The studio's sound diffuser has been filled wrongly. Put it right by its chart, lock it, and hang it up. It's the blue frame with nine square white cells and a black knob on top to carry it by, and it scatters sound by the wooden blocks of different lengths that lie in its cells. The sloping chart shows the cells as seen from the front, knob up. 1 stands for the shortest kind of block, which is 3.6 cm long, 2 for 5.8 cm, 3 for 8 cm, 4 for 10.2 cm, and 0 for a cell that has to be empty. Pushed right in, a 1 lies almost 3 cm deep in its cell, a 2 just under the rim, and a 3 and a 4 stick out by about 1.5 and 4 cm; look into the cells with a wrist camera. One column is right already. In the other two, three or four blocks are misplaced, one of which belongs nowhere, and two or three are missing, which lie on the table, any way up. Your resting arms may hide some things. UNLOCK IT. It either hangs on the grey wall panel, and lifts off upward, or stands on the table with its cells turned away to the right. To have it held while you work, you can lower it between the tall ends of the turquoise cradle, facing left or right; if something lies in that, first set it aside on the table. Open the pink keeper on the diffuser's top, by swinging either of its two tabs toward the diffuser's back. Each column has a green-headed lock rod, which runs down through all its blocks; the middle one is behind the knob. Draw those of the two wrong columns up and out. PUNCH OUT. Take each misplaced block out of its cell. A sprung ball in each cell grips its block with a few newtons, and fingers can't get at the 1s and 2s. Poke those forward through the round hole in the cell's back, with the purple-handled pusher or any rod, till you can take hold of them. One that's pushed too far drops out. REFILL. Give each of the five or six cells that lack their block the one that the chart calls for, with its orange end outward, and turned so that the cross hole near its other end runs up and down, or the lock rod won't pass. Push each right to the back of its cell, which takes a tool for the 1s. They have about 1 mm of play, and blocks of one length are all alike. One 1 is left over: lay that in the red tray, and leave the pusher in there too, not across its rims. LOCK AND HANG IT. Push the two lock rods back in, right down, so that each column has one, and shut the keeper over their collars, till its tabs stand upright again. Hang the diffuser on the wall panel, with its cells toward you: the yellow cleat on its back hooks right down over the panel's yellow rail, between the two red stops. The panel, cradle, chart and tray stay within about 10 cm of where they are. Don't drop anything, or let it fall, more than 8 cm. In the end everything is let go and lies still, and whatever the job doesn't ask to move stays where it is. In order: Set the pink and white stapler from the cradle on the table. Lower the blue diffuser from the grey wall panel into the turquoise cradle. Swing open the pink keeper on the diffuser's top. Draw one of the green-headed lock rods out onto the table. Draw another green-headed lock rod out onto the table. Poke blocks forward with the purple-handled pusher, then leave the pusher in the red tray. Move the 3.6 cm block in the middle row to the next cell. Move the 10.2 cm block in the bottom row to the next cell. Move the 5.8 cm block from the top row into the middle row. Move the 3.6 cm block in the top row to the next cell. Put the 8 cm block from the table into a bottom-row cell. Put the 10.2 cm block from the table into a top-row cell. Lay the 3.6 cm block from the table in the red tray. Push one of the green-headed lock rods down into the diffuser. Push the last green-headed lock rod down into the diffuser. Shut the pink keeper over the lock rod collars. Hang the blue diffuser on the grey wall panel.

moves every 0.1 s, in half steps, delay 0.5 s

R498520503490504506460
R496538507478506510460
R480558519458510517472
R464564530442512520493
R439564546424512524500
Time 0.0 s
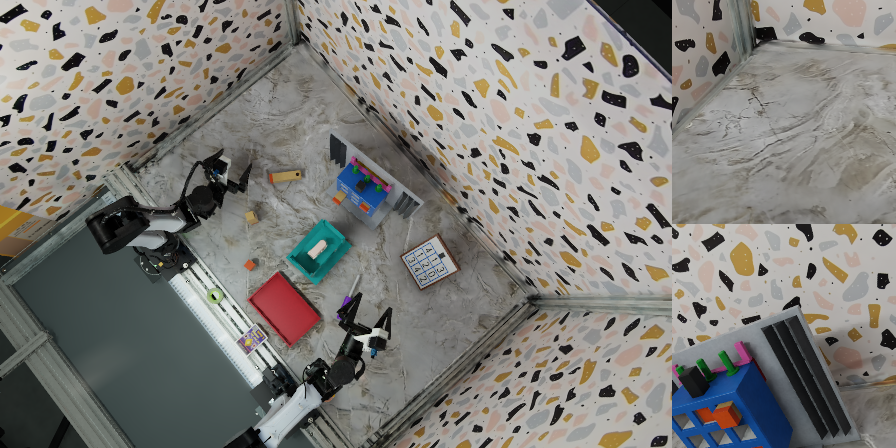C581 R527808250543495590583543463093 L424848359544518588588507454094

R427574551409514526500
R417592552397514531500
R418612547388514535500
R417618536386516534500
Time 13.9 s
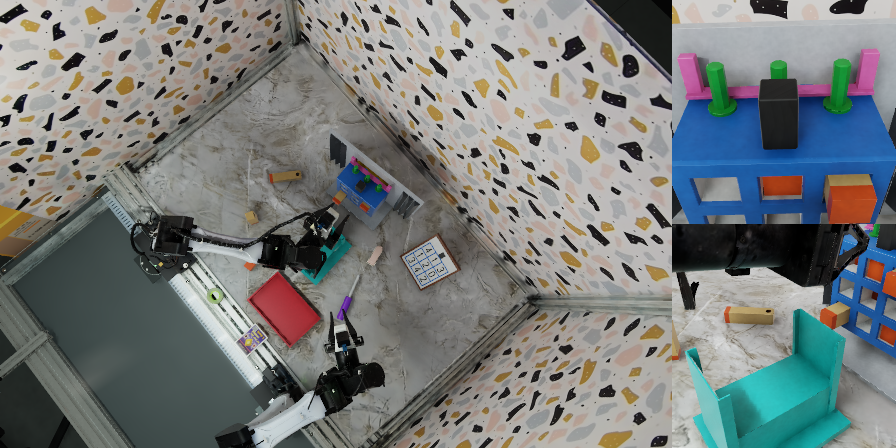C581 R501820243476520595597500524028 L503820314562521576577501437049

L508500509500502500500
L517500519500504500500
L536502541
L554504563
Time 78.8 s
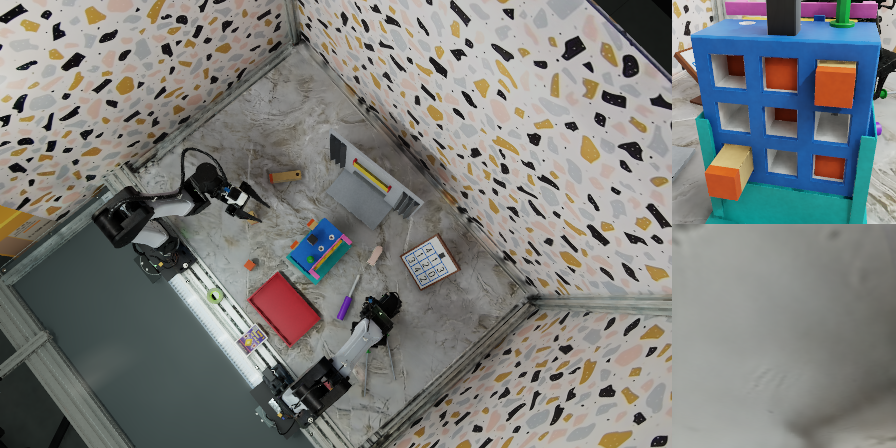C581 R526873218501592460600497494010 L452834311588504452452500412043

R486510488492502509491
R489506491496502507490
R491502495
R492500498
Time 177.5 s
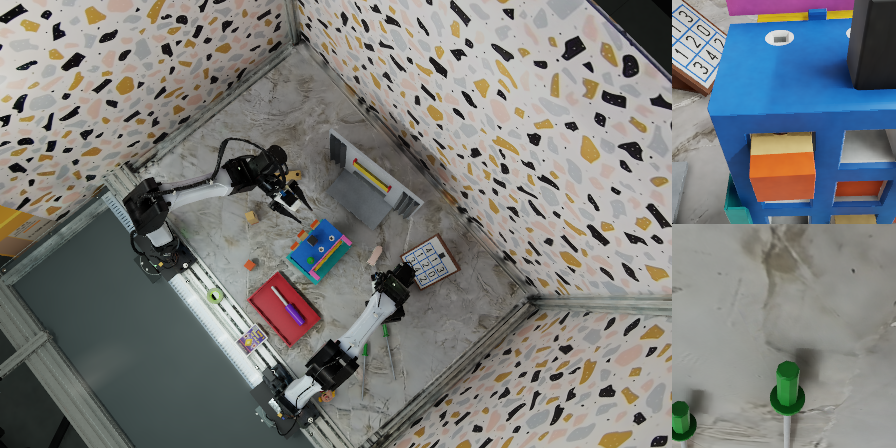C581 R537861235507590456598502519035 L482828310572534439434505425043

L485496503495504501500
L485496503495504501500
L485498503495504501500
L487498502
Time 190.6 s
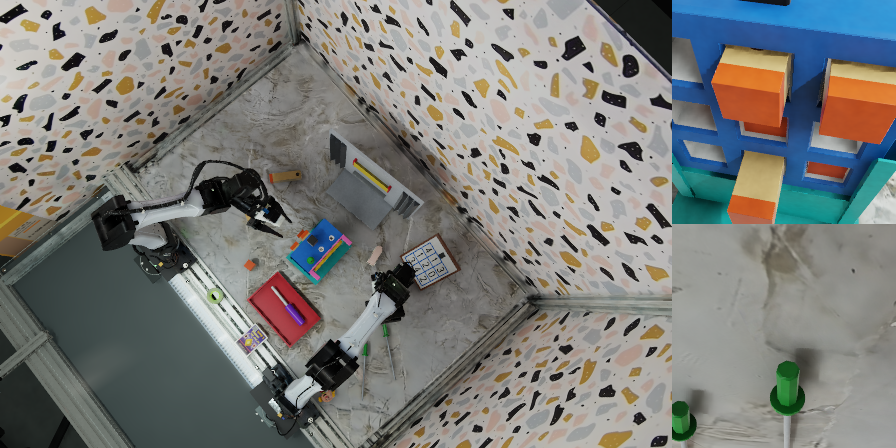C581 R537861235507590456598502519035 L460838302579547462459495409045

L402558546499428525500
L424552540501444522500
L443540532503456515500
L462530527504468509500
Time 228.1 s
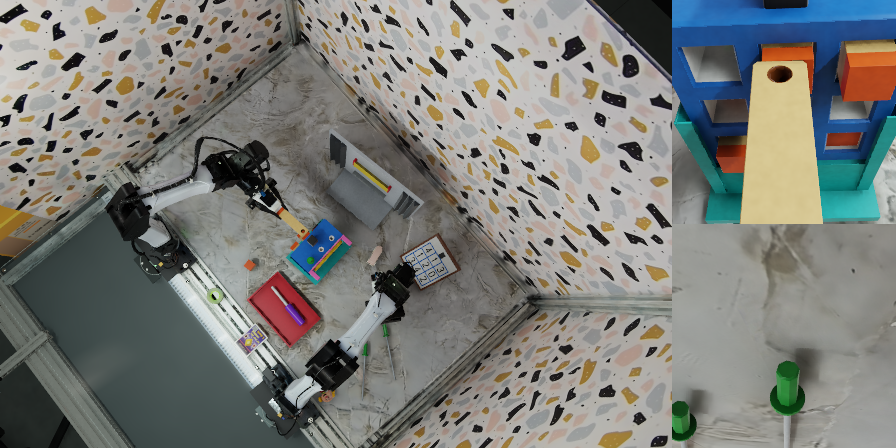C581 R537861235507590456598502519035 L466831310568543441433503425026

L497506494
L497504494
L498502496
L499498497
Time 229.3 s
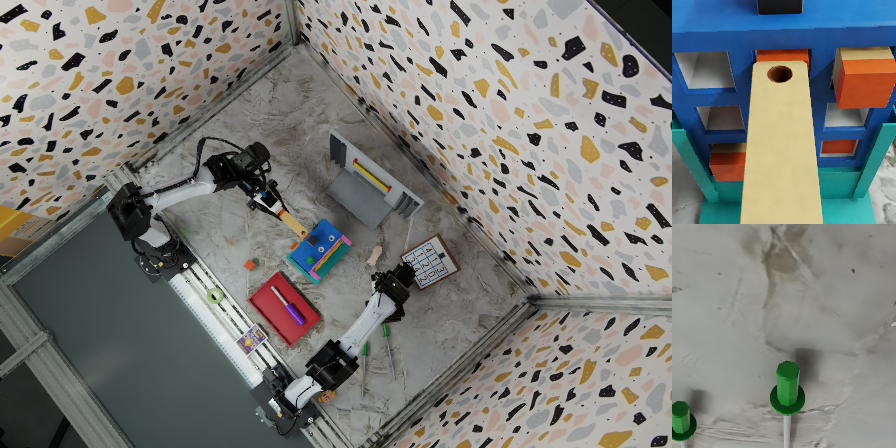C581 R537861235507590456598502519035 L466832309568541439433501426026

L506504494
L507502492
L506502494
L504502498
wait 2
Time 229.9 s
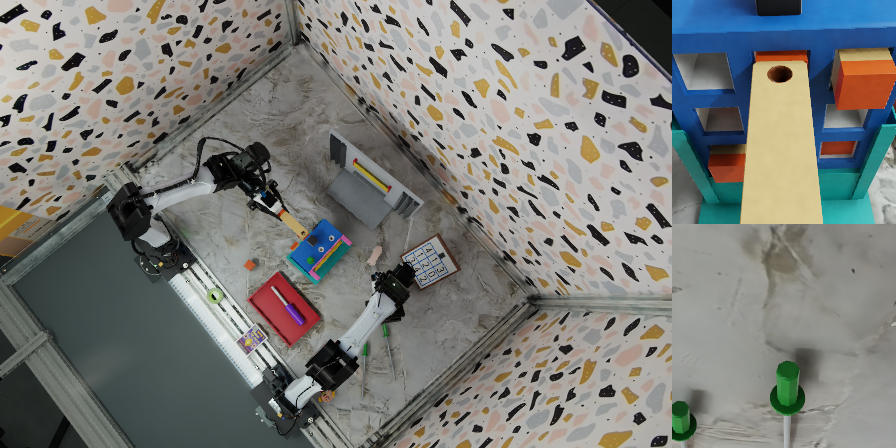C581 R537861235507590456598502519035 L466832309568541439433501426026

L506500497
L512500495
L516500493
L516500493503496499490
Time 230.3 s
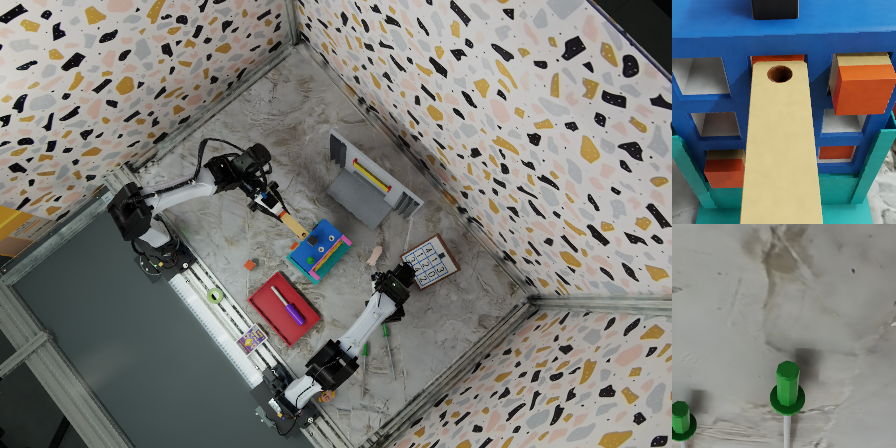C581 R537861235507590456598502519035 L466832308568540439432501426026

L516500493
L517500491
L518498489
L518496489
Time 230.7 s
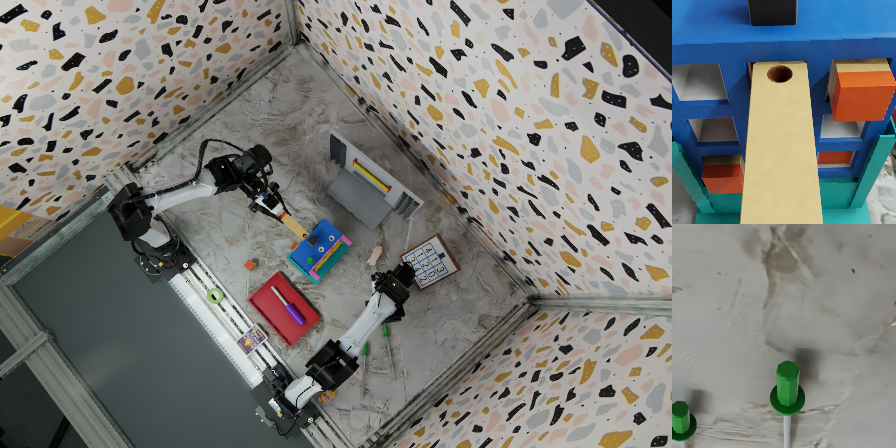C581 R537861235507590456598502519035 L467832307568540438432501426026

L519498488
L519498488
L516498488
L515498490
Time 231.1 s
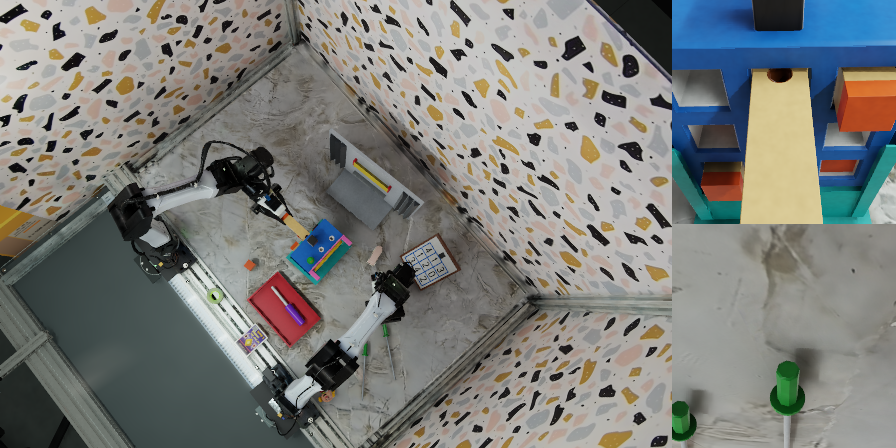C581 R537861235507590456598502519035 L469832306568540439433500426026

L510500490503500499490
L509500492
L508500493
L507500495
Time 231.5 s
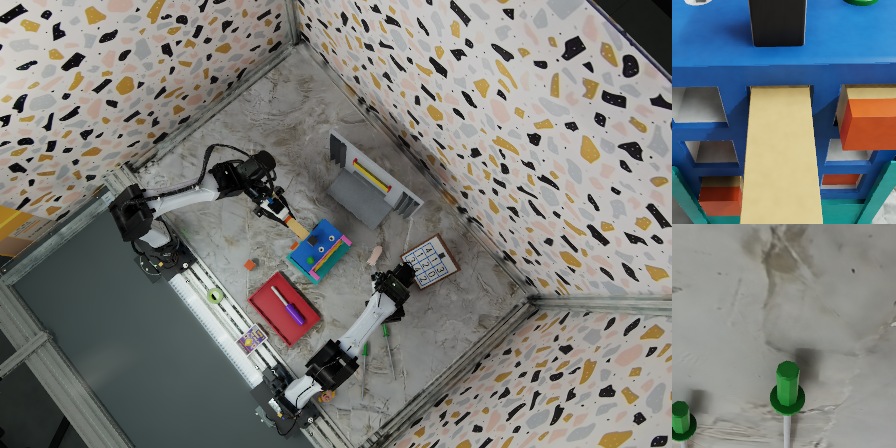C581 R537861235507590456598502519035 L471832304568540439433500425026

L507500495
L507500495
L506500494
L505500496
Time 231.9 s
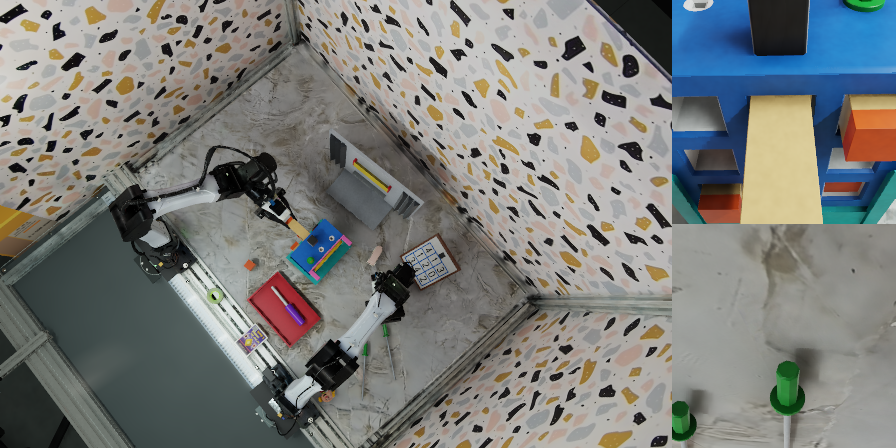C581 R537861235507590456598502519035 L472832304568540439434500425026

L505500496
L494502503503502499490
L483502509
L471504518503504499490
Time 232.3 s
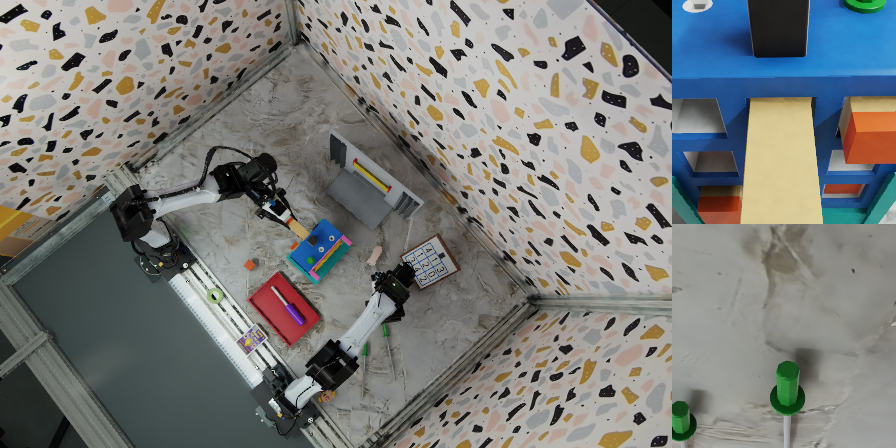C581 R537861235507590456598502519035 L472832304568540439434500425026

L459504527
L443504534
L434502538500504504490
L429502547
L429498552
L452488556500502500490
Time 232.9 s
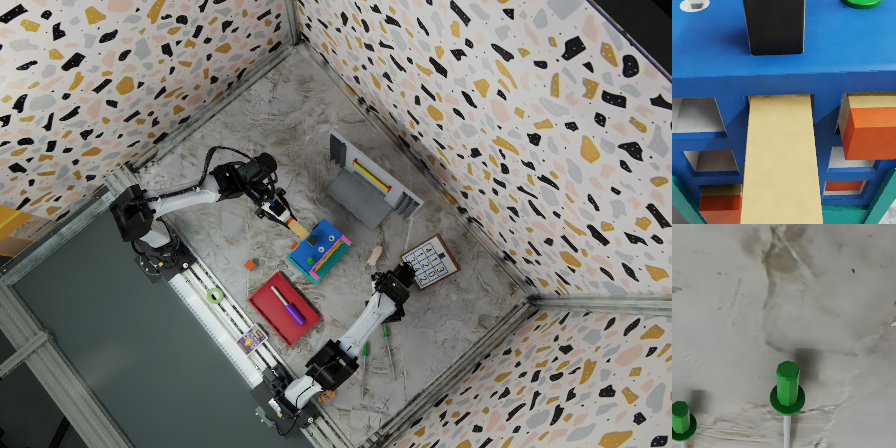C581 R537861235507590456598502519035 L471832305568540439433503426026

L475484552499500497490
L504484549
L526482547
L538480534496500495490
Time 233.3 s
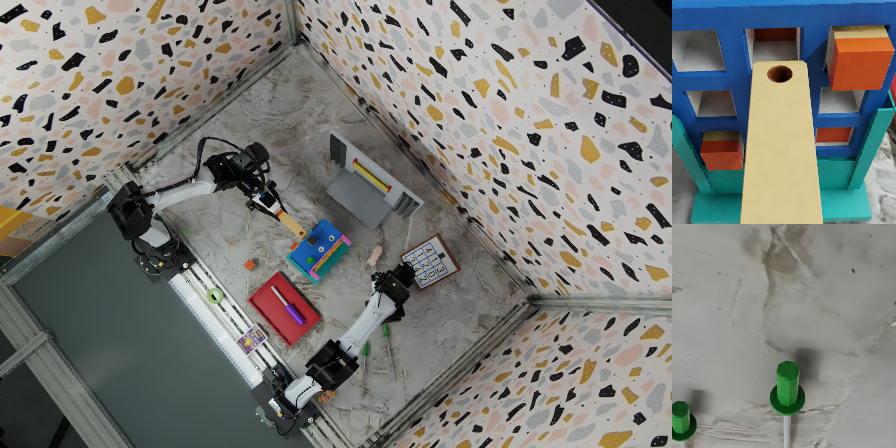C581 R537861235507590456598502519035 L462835312567542439433501426026

L540480518496498495490
L533480494496498495490
L536478481496498495490
L531480483
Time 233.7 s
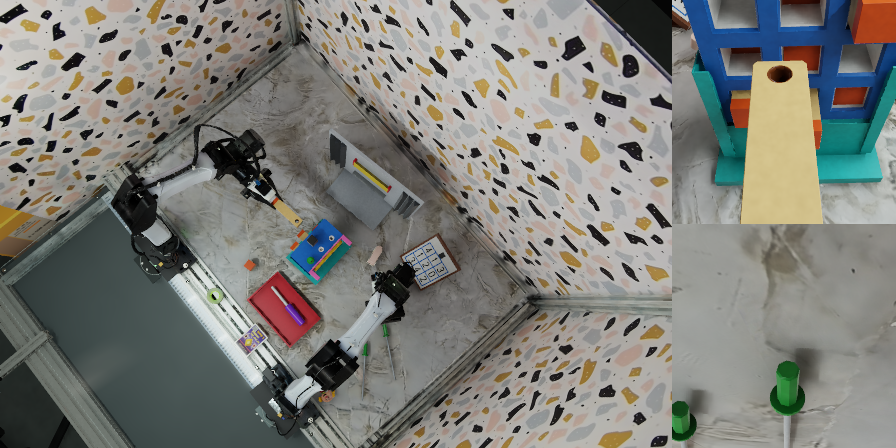C581 R537861235507590456598502519035 L463835320567543440433502426026

L519484490
L509488496
L504492498
L501492498499498502490
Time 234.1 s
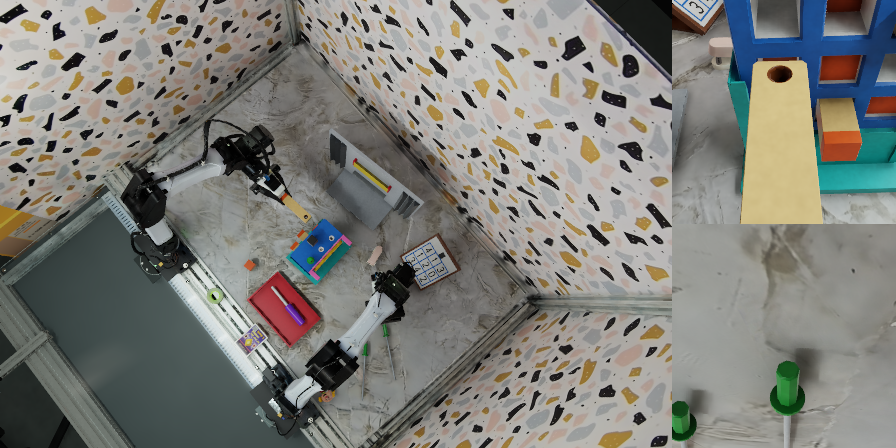C581 R537861235507590456598502519035 L469834320567542439432502426026

L500490500
L497490505
L496490507
L495490509
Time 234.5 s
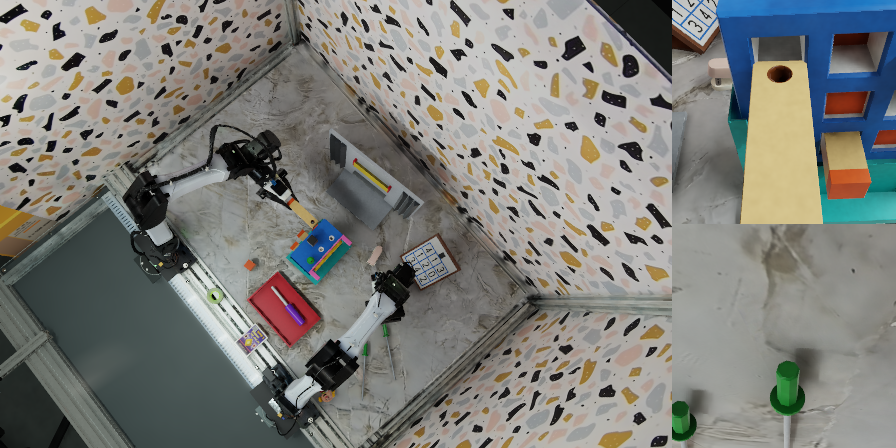C581 R537861235507590456598502519035 L473834317568541439432502426026

L497490510
L497490510
L497490510
L497490510
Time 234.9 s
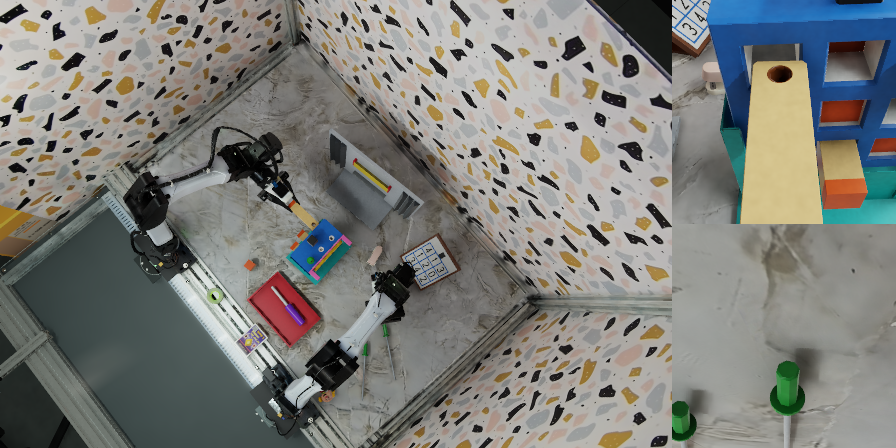C581 R537861235507590456598502519035 L473834316567541438432501427026

L496490507
L497490505
L497488505
L499488506
L500490504
L498492503
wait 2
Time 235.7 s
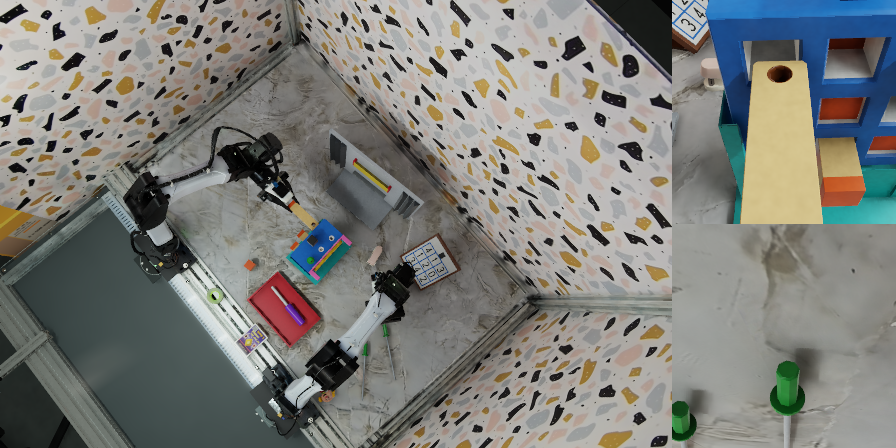C581 R537861235507590456598502519035 L473834316567541438432500427026

hold
hold
hold
L504502500
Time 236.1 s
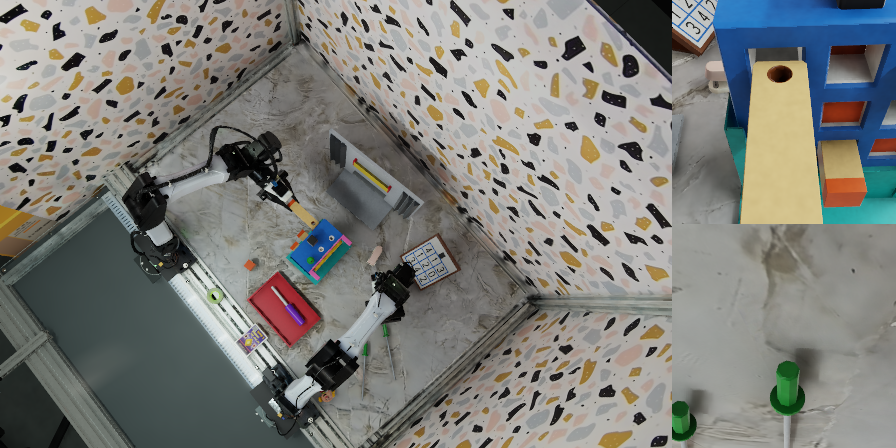C581 R537861235507590456598502519035 L473832317568541439432502426026

L507502500498498499490
L508502498
L507502495
L506506494
L502506492
L501508491
L501508491
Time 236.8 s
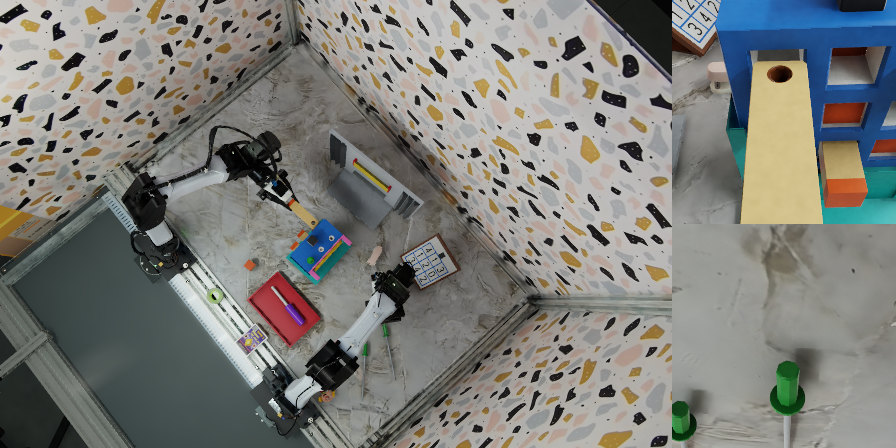C581 R537861235507590456598502519035 L473832317568541439433502426026

L501508491
L500508493
L500508493
L499504495
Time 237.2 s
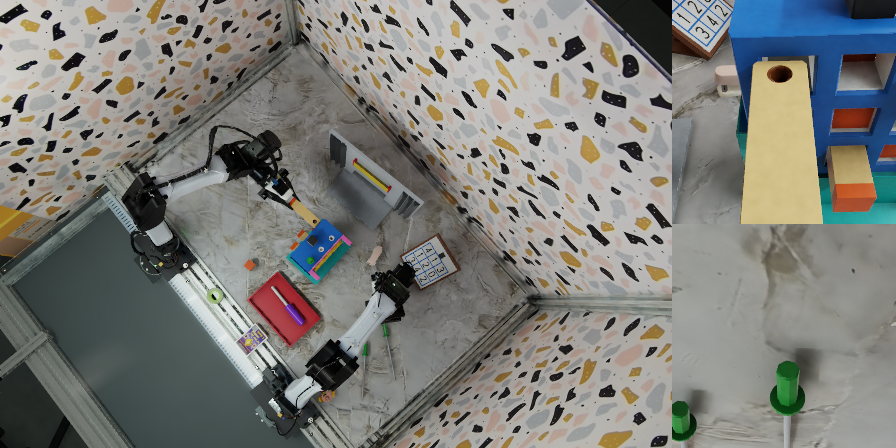C581 R537861235507590456598502519035 L474831317569540440434502425026

L499500497
L500500500
hold
L505500496
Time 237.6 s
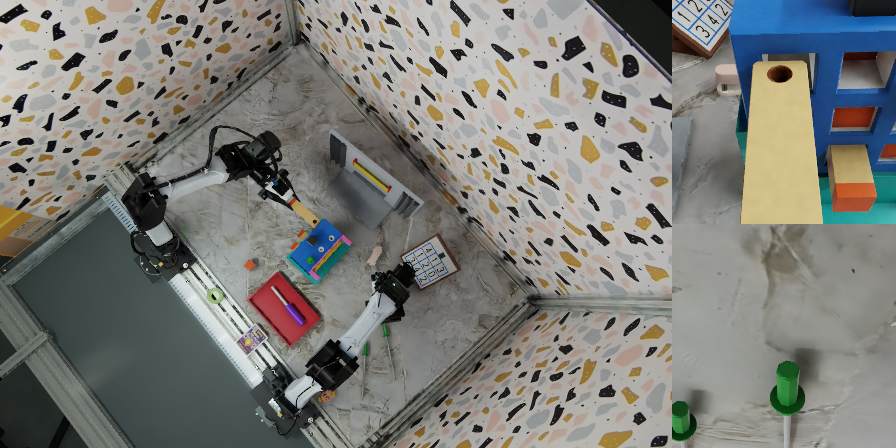C581 R537861235507590456598502519035 L474832317569540440434501425026

L508500493
L512500491
L513500489
L514500492
L514502492
L514500492
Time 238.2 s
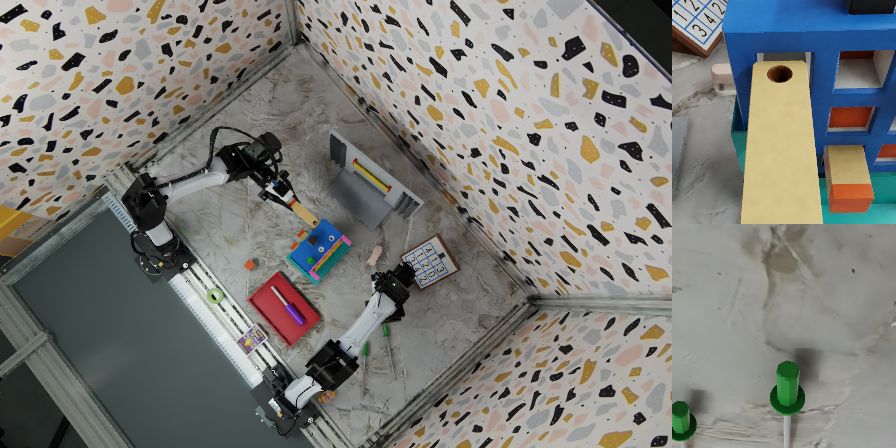C581 R537861235507590456598502519035 L474832316569540440433502425026

L513500494
L514500492
L514502492
L514502492
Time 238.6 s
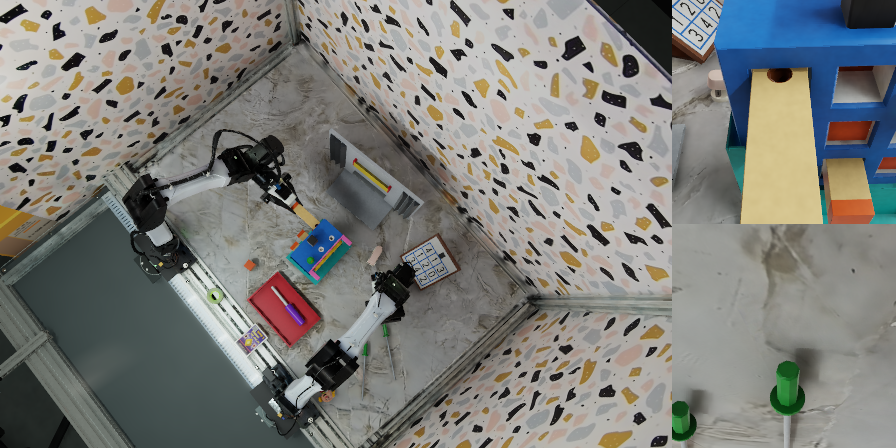C581 R537861235507590456598502519035 L476832314568541439433502426026

L516500493
L517500491
L517502491
L517502491
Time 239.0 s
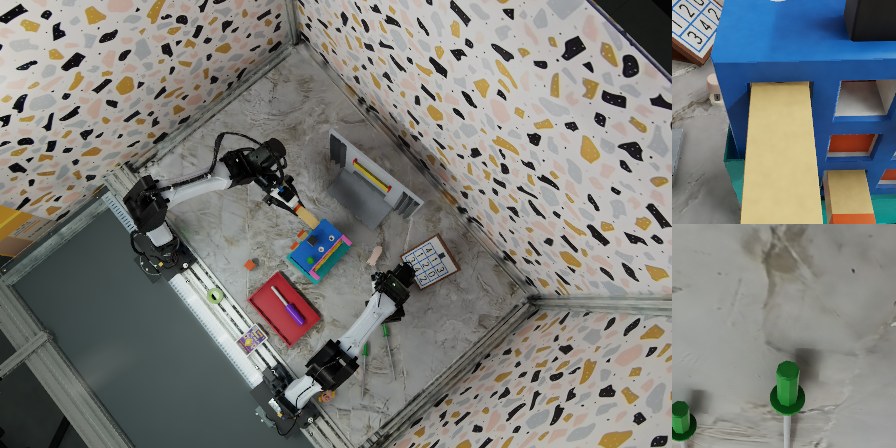C581 R537861235507590456598502519035 L477832312568541440433501425026

L517502491
L517502491
L519502490
L520502489
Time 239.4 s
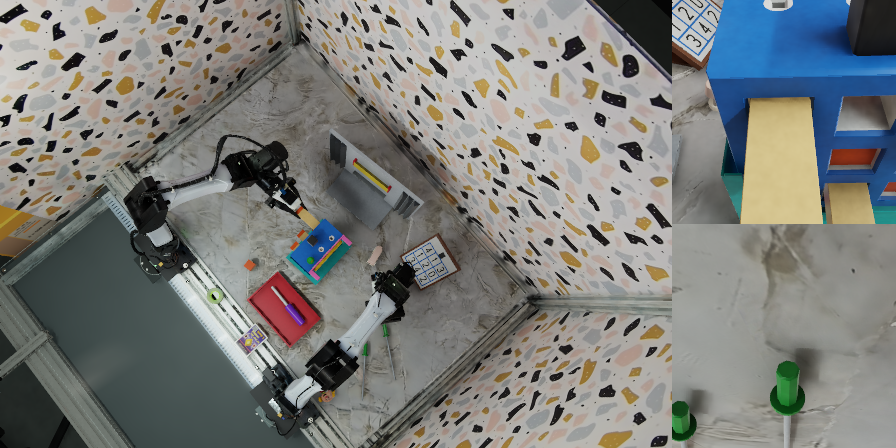C581 R537861235507590456598502519035 L479832311569541440434501425026

L519502490
L520502489
L523502488
L524502486
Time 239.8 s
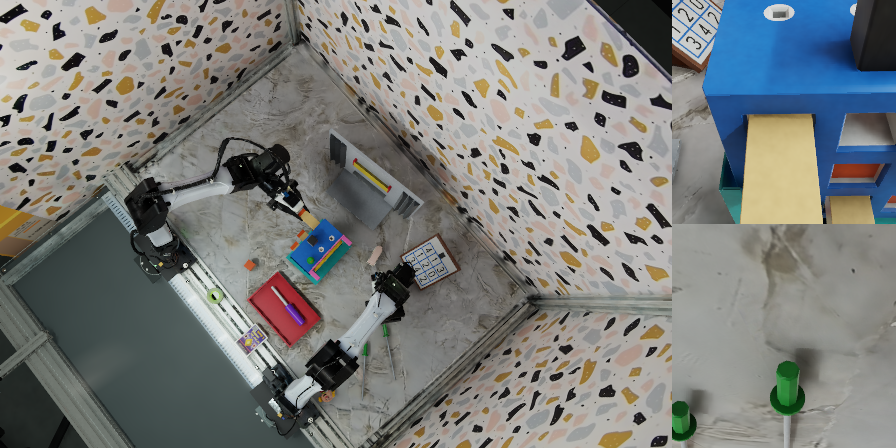C581 R537861235507590456598502519035 L481832309569542441434501425026

L526502483
L529502482
L525504484498504496490
L526504483499506497490
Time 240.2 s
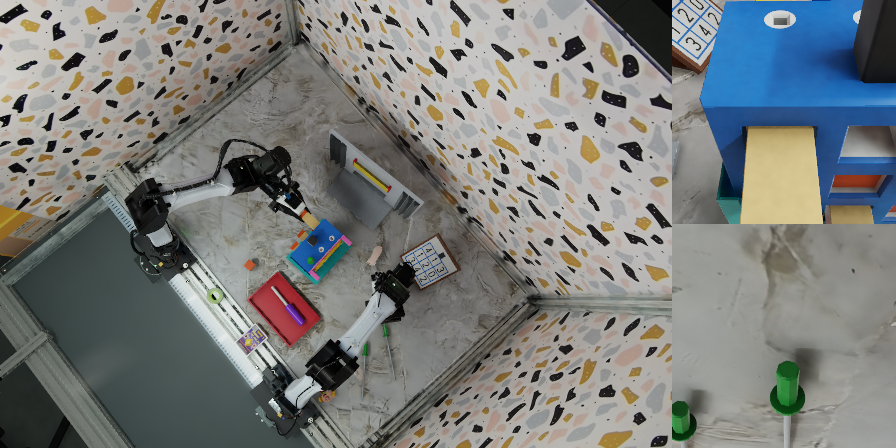C581 R537861235507590456598502519035 L482832308569542441435501424026

L500500500500500500490
hold
hold
hold
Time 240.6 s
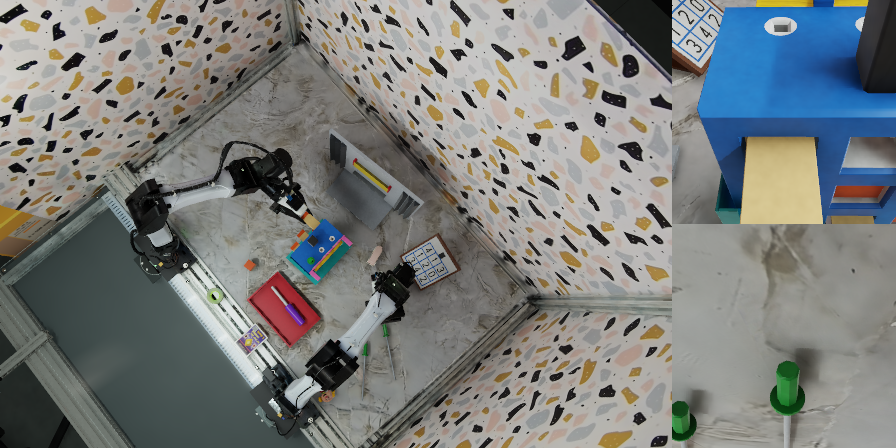C581 R537861235507590456598502519035 L483832308569542441435501424026

L505500496
L511500493
L516500488
L520500486
L522500482
L500500500
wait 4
L500500500500500500519
L500500500500500500519
L500500500500500500517
hold
hold
hold
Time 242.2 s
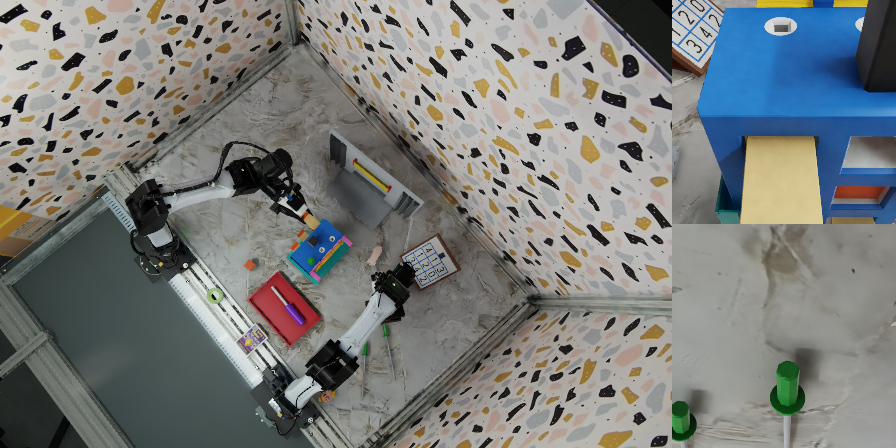C581 R537861235507590456598502519035 L483832308569542441435501424026

L491500508498502496500
L482500515495506493500
L471502523493508489500
L464502535492506486500
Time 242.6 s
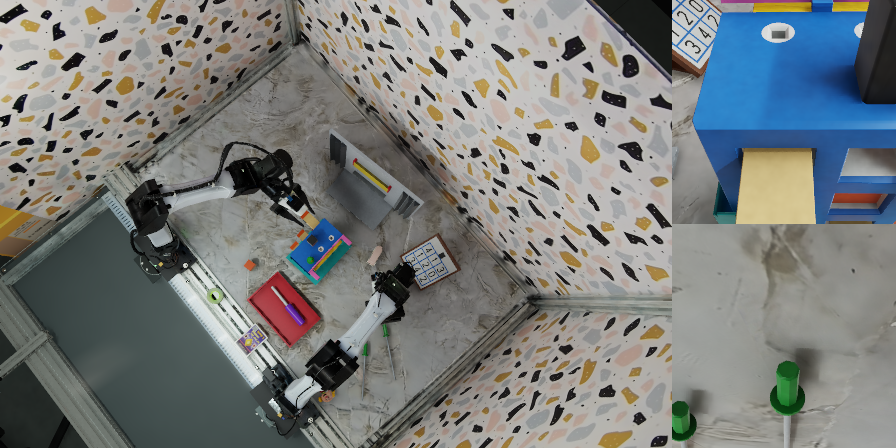C581 R537861235507590456598502519035 L483832307569542441435501424043

L466504531493506489500
L474500522496506491500
L484496512498506492500
L486500508497504494500
L490502506
L491504504
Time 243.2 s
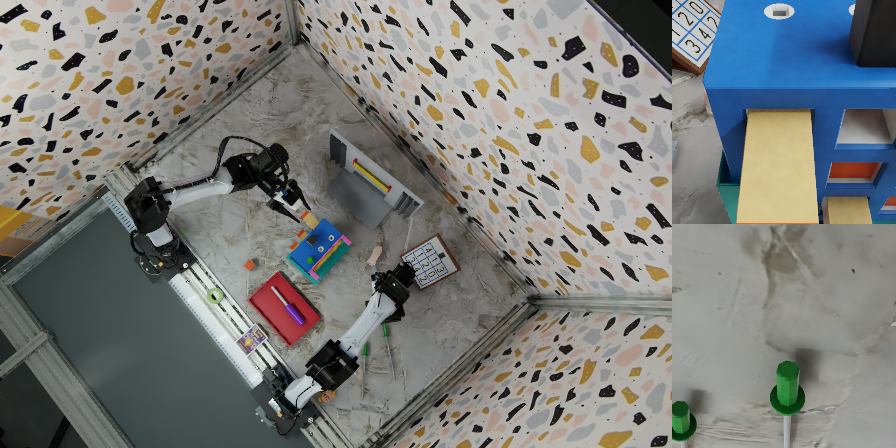C581 R537861235507590456598502519035 L478833312570538439435499424043

L494500503499502497460
L495500504499502497460
L495500504499502497477
L495498504
